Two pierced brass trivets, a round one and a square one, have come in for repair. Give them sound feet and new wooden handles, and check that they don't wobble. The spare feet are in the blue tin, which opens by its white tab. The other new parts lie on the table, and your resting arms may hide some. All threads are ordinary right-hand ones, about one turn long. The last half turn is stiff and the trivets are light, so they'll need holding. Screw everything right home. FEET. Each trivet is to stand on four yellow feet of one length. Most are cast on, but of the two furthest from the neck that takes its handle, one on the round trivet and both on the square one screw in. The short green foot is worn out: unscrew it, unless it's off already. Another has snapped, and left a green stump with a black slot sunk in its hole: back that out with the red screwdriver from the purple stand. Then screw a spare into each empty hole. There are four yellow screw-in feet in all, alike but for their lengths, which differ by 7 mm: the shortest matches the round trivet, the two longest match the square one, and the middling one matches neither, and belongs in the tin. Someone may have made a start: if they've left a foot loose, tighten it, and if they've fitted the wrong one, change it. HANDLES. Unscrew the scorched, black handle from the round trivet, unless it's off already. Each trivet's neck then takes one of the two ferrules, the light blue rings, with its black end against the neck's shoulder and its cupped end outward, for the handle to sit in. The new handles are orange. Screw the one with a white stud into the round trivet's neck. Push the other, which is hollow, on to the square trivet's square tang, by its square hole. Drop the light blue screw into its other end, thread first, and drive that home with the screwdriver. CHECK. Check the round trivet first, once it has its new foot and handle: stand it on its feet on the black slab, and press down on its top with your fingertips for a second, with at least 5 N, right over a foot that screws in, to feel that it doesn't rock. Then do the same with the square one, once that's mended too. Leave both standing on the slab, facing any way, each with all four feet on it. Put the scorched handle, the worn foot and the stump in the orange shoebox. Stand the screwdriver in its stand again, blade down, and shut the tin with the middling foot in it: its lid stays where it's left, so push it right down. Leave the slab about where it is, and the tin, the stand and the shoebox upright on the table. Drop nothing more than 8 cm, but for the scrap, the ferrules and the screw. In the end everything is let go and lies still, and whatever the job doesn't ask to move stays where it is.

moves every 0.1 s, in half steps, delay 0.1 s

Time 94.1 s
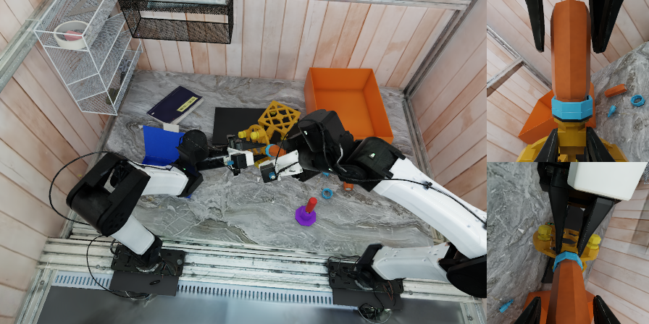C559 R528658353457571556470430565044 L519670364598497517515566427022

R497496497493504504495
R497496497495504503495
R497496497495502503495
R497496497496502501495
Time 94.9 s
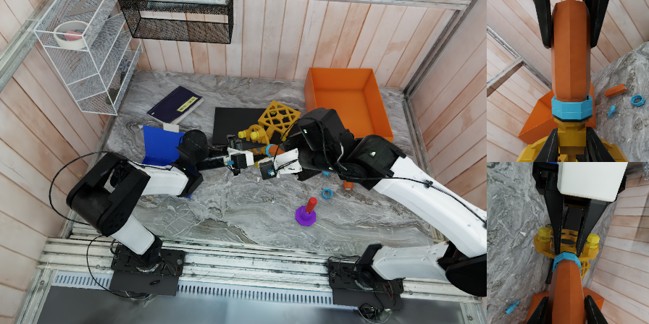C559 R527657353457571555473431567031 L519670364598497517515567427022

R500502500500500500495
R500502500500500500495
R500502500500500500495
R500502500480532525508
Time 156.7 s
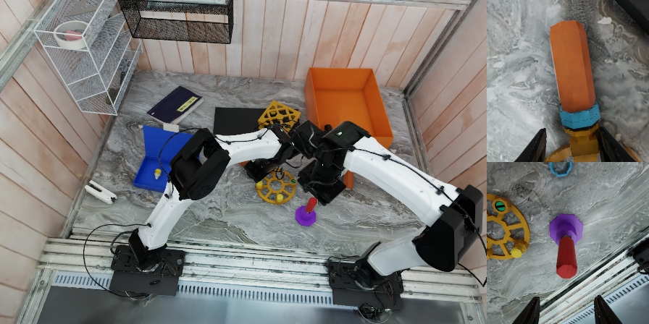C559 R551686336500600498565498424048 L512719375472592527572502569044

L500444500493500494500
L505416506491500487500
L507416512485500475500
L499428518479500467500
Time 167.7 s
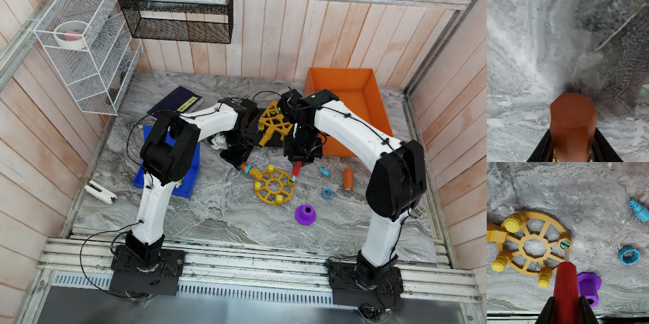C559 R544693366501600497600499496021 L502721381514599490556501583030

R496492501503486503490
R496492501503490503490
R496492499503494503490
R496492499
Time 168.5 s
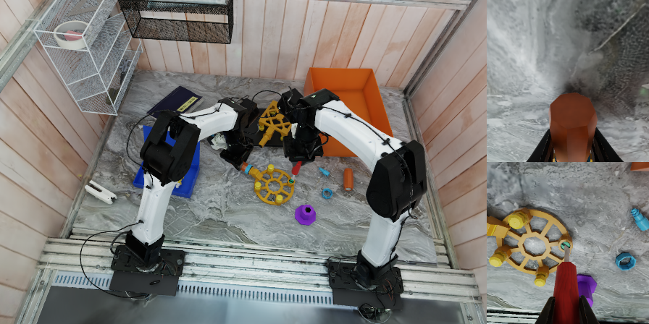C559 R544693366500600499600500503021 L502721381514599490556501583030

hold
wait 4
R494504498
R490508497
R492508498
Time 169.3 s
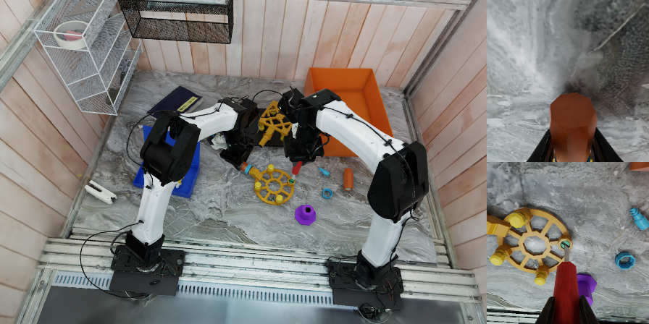C559 R544693366500600499600500502021 L502721381514599490556501583030

R494506498
R494508498
R494510498
R494514498
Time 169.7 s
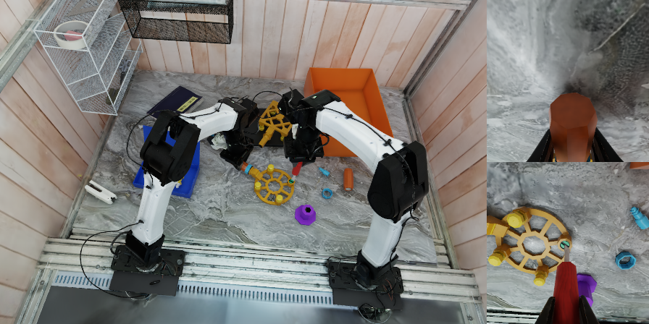C559 R544694366500600499600500502021 L502721381514599490556501583030

R494514498
R494514500
R494514500
R494508500
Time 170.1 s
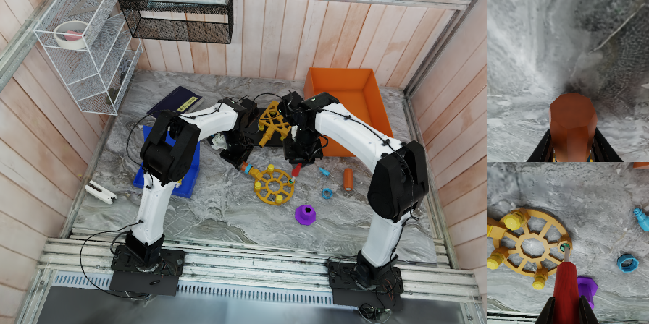C559 R544695366500600499600500502021 L502721381514599490556501583030

R494508498
R495508496
R495508496
R495508496
R495508496
R495508496
R497508497
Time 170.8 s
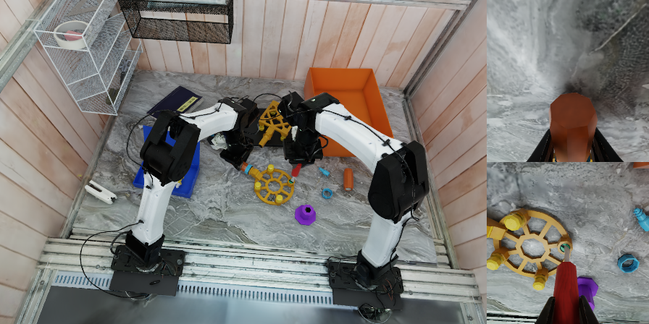C559 R544695366500600499600500502021 L502721381514599490556501583030

R496508499
R498506499
R498506499
R498506499
R498506499
R498506499
R498506499
R498506499
R500506500
R498506499
R498506499
R498506499500452500490
R496506501501406498490
R494506500501364498490
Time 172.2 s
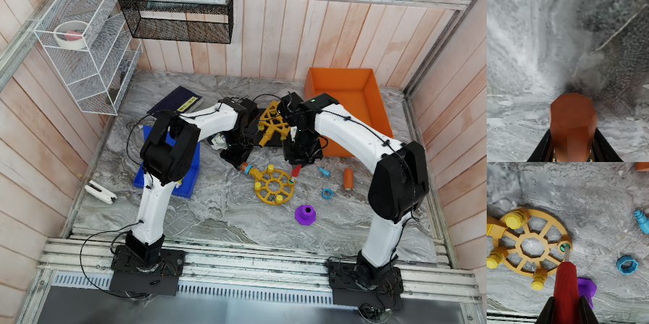C559 R544695365501600499599500516021 L502721381514599490556501583030

R493506502501344498490
R493506502501332496490
R493506504501328496490
R492504506501324496490
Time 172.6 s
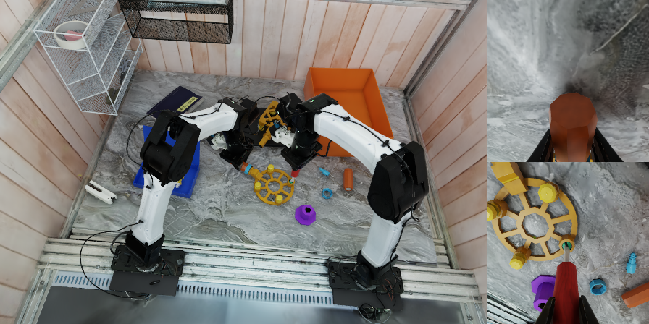C559 R543695365502600500561499579021 L502721381514599490556501583030

R494504507499324496490
R494504505499322496490
R495504503499322496490
R497502503499322496490
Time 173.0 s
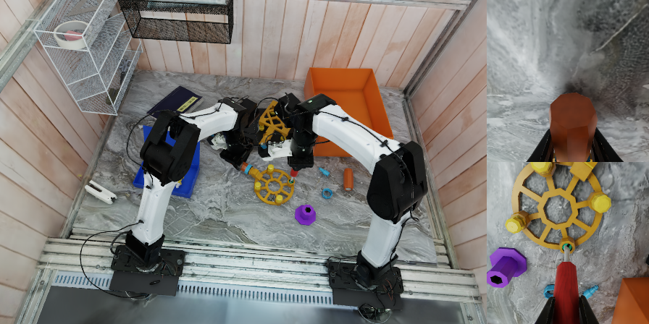C559 R543695365502600501483499599021 L502721381514599490556501583030

R498502501499322496490
R499502502499370496490
R502502501499418496490
R502502501499458498490
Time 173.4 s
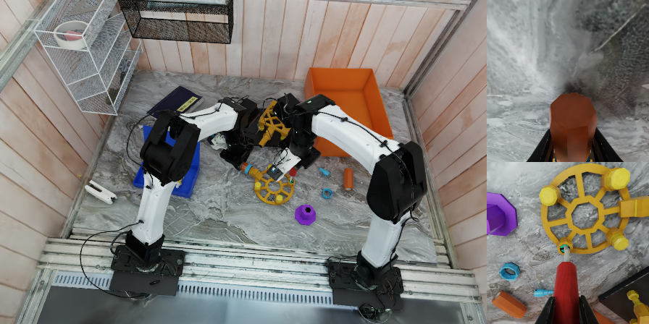C559 R542695365502600501425500567021 L502721381514599490556501583030

R502502501499476498490
R504502501499486498490
R504502501499492498490
R502502501499494498490
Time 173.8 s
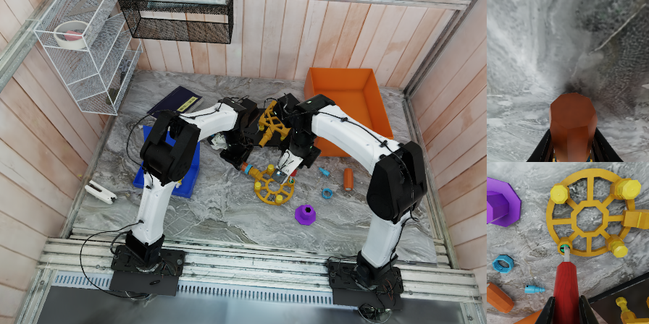C559 R542695365502600501420500560021 L502721381514599490556501583030

R501502502
R501502502
R501502502
R501502502
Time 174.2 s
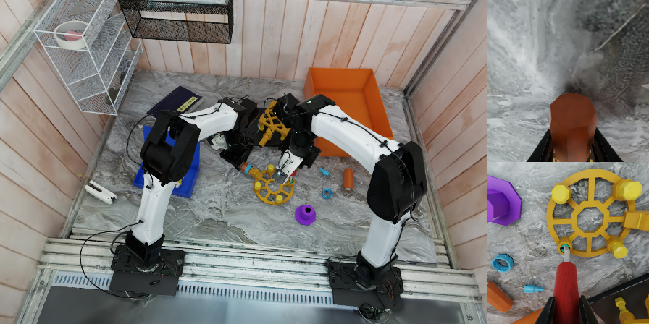C559 R542695365502600501420500560021 L502721381514599490556501583030

R501502502
R501502502
R501502502500512500490
R501502502500526500490
R501494502500524500490
R502484501500518500490
R501476502500512500490
R501468504500508500490
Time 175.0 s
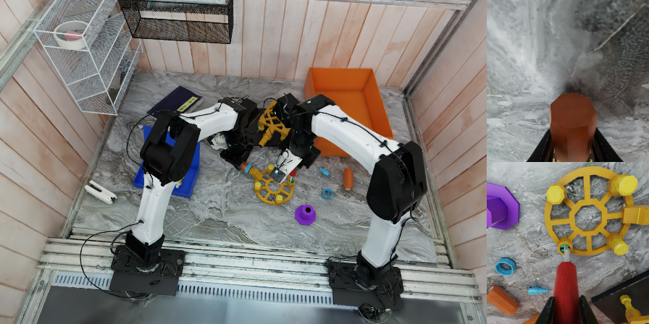C559 R542695365502600501425501566021 L502721382514599490556500583030

R501468504
R501468502
R501470502503504503490
R501470502505504504490
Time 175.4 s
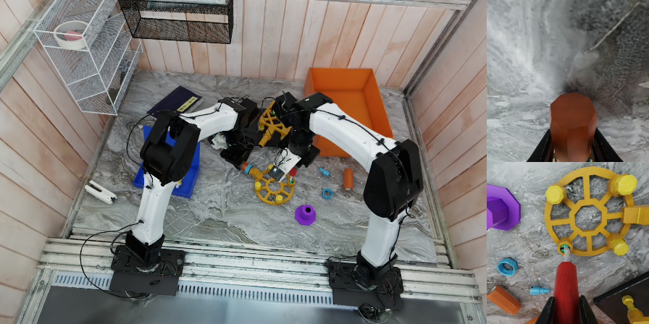C559 R542695365503600500425503567021 L502721382514599490557500582030

R501470502505504504490
R501470502505504504490
R501470502505504504490
R504476499
R508482494
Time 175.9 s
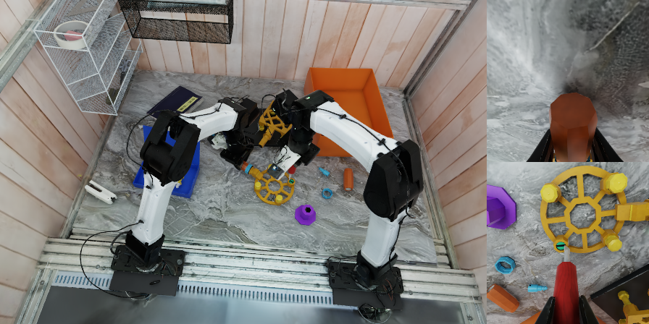C559 R541693366502600501426500568021 L502721382514599490557500582030

R508486494
R506488495
R504494499
hold
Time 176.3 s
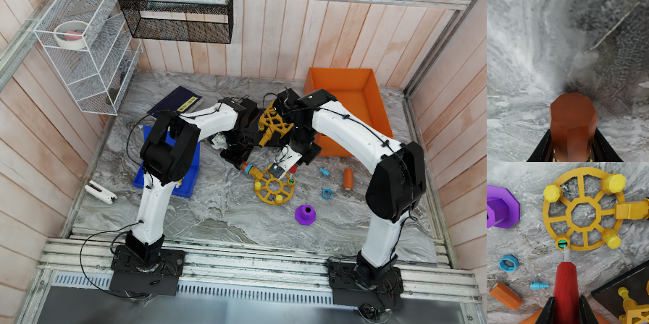C559 R542691365501600502427500568021 L502721382514599490557500582030

hold
hold
R502502499498544499490
R502504499498590501490
R503504497497626503490
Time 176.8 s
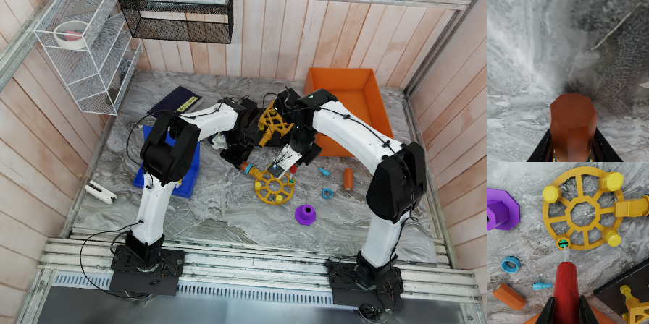C559 R542691365502600501437500578021 L502721382514599490557500582030

R503506497499646504490
R503506497499656504490
R505506497497660503490
R505508497496662505490
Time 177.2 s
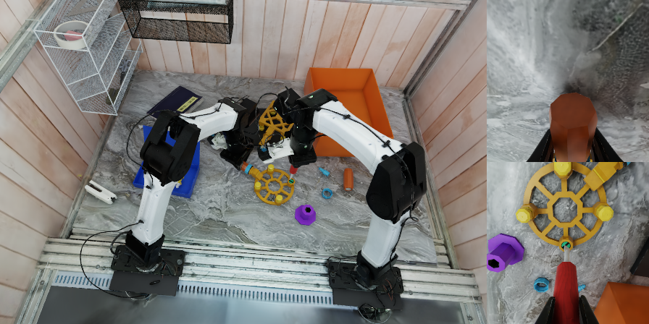C559 R542691365501600501503499600021 L502721382514599490556500583030

R505508497496664505490
R503508497496666505490
R502506499499666504490
R502504499499666504490
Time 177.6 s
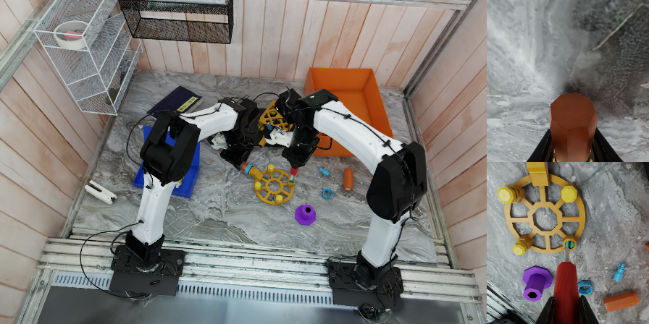C559 R542692364500600499572501569021 L502721382514599490556500583030

R502504501501666504490
R501504502501666504490
R501506504501666502490
R500506508503666503490
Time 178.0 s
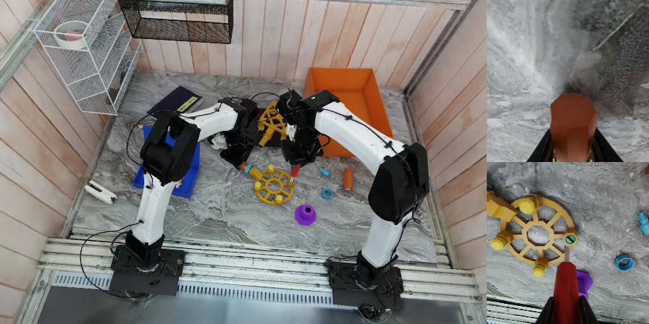C559 R542692363499600498600501498021 L502721382514599490556500583030

R500506508503666503490
R499506510503620503490
R499504512506576502490
R500504513506540502490
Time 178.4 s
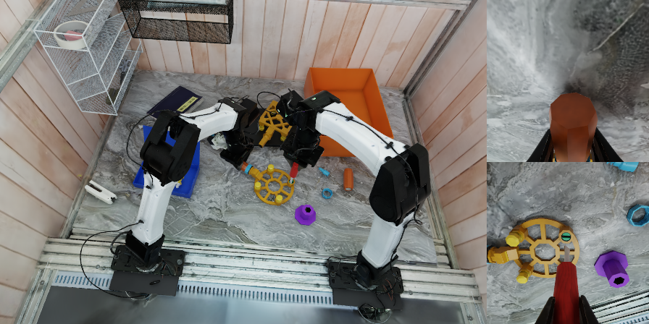C559 R542692363498600498579500439021 L502721382514599490556500583030

R501506511506520500490
R501506511504510499490
R501506511504506499490
R502504509
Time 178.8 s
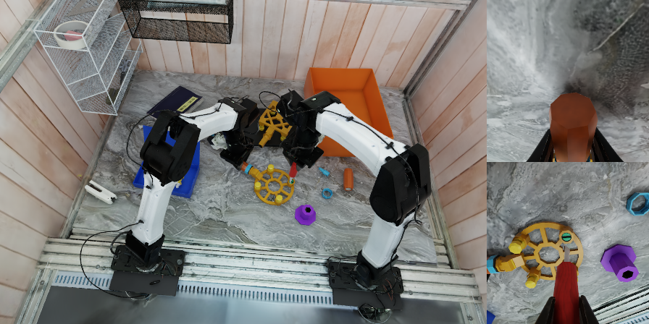C559 R542692364497600499573501432021 L502721382514599490556500583030

R504504507
R505502506
R505500506
R503500503
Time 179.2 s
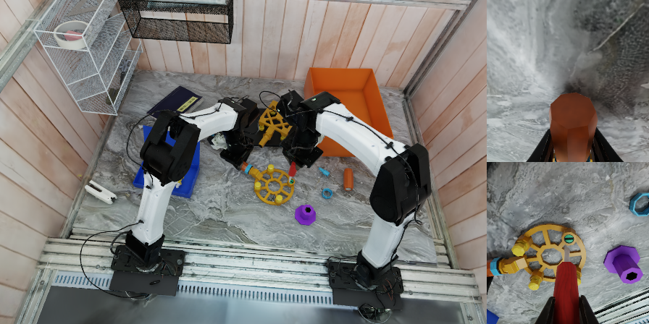C559 R542692364497600500573502431021 L502721382514599490556500583030

hold
hold
hold
hold
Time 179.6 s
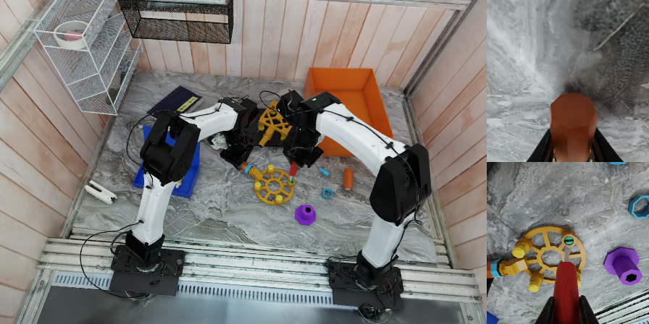C559 R542692365498600500573502431021 L502721382514599490556500583030

hold
R503498503501500498490
R508496507499500496490
R507496506
R505496504
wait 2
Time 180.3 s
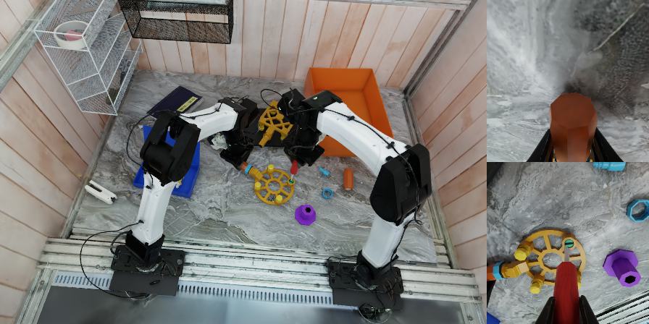C559 R543692365499600501572502431021 L502721381514599490556500583030

hold
hold
hold
R500504500
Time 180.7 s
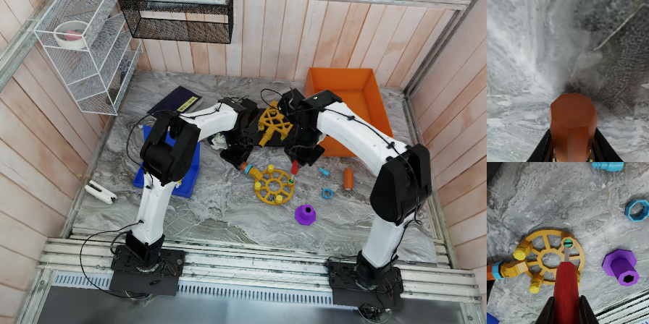C559 R543691365499600501572502431021 L502721381514599490556501583030

R500506500
R500508500
R500506500
hold
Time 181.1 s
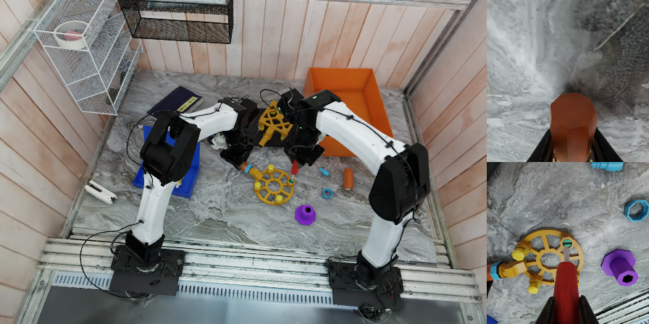C559 R543692365500600500573500431021 L502721381514599490556501583030

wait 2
R500506500
R499512502
R500512500
R498512499
R500516500
R500518500
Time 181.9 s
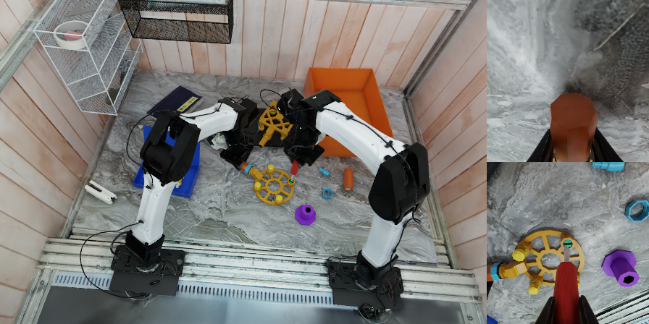C559 R543692365499600500573501431021 L502721381514599490556501583030

R500522500
R500522500
R500522500
R500522500
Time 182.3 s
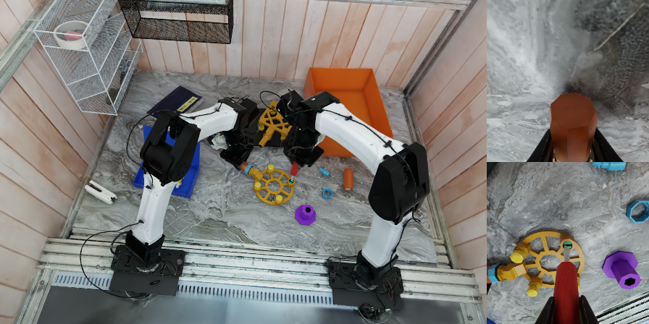C559 R543694365500600500573500431021 L502721381514599490556501583030

R500518500
R500514500
R500512500
R500512500
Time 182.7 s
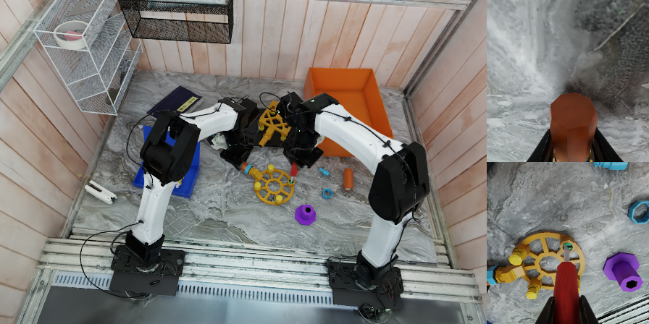C559 R543695365499600500573501431021 L502721381514599490556501583030

R501512498
R500508500
R500506500
R501506498
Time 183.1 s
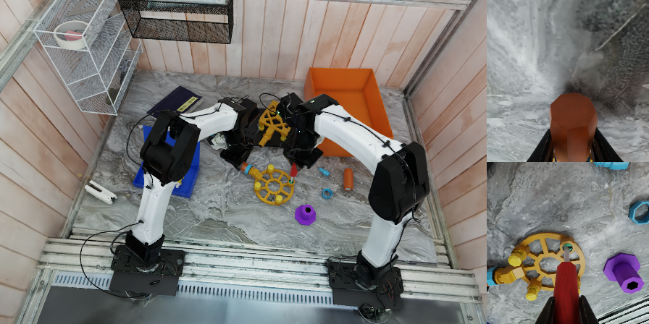C559 R543695365499600500573501431021 L502721381513599490556501583030

R501506498
R503506497
R503506497
R503506497
R503506497
R503506497
R503506497
R502506499499454498490
R502506499499408496490
R502506501499368496490
R501506502499348496490
R501506502498338493490
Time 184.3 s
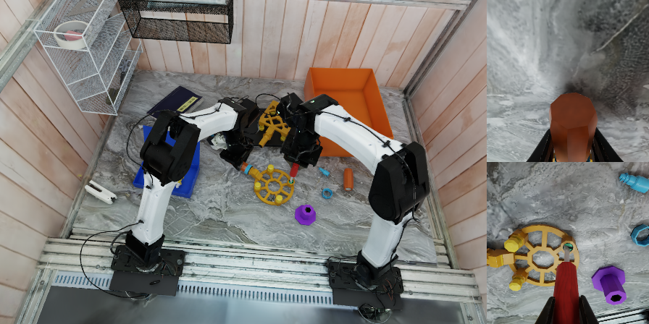C559 R543695365499600500597501475021 L502721381513599490556501583030

R503506505498332493490
R503504505500330494490
R502504507500328492490
R498498506499328496490
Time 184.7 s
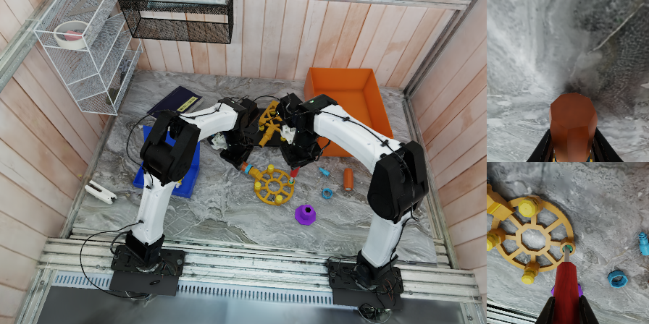C559 R543696365500600499586500551021 L502721382514599490556500583030

R498498506500326494490
R498498506500326494490
R498498508502326494490
R498498508502324494490
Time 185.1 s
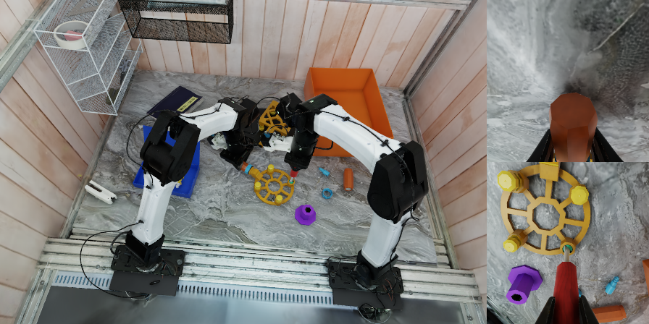C559 R543696365500600499522501598021 L502721382514599490556500583030

R498498508502324492490
R498498508502324492490
R498498508502324492490
R499498510504372495490
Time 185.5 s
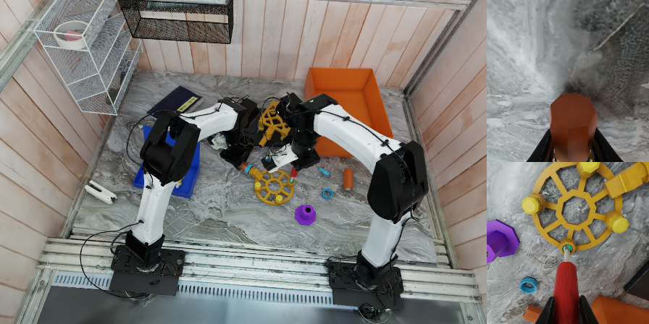C559 R543696365500600499443501582021 L502721382514599490556500583030

R499498510504418495490
R497498510503458497490
R497500510503476497490
R497500510505486497490
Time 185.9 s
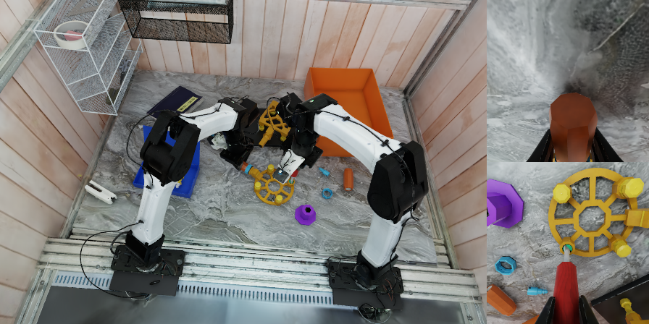C559 R543696365500600499420501561021 L502721381514599490556500583030

R497498510505492497490
R497500510503496497490
R500500508
R500500506
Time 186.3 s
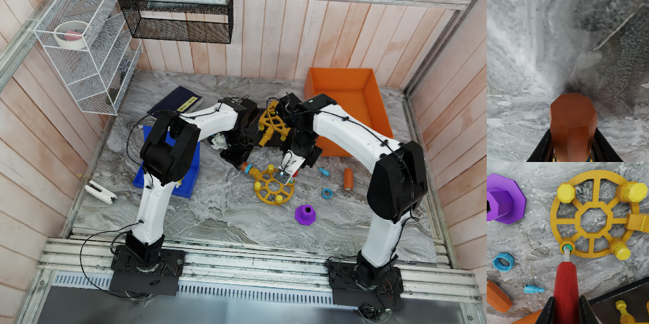C559 R543696365502600499418502557021 L502721382514599490556500583030

R501500504
R501500504
R501500504
R501500504
